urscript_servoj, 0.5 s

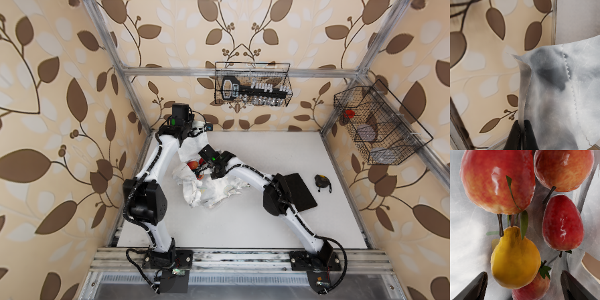R joints 51 148 138 -52 18 -62, 418 130 66, 51 16 -85, 80 27 53, 72. L joints -9 103 100 -30 -6 90, 525 237 288, 84 -3 -55, -54 9 -83, 2. Camera -122 69 890, 62 0 -78, 1 -100 0
servoj([0.8855, 2.5829, 2.4027, -0.9102, 0.3055, -1.0838]) # right
rq_move(56) # right
servoj([-0.1559, 1.7941, 1.7423, -0.5239, -0.0985, 1.5687]) # left
rq_move(250) # left

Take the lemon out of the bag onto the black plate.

servoj([0.8732, 2.6497, 2.4279, -0.8746, 0.3005, -1.0926]) # right
rq_move(54) # right
servoj([-0.1532, 1.7935, 1.7366, -0.5176, -0.1031, 1.5666]) # left
rq_move(255) # left
